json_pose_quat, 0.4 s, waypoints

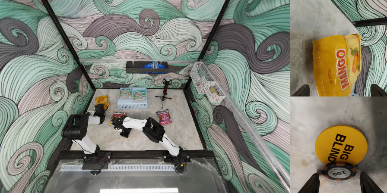R 181 95 17, -1 -2 -100, 95 -32 0, 52. L 413 384 74, 77 44 -47, 48 8 87, 76. Camera -118 -49 894, 64 -1 -77, -1 -100 1
{"right": {"position": [0.181, 0.095, 0.017], "rotation": [0.004, 0.813, 0.582, -0.007], "gripper": 0.052}, "left": {"position": [0.413, 0.384, 0.074], "rotation": [0.221, 0.491, 0.701, 0.467], "gripper": 0.076}}

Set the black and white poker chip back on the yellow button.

{"right": {"position": [0.182, 0.098, 0.009], "rotation": [-0.001, 0.813, 0.582, -0.001]}, "left": {"position": [0.414, 0.384, 0.074], "rotation": [0.222, 0.489, 0.701, 0.469]}}
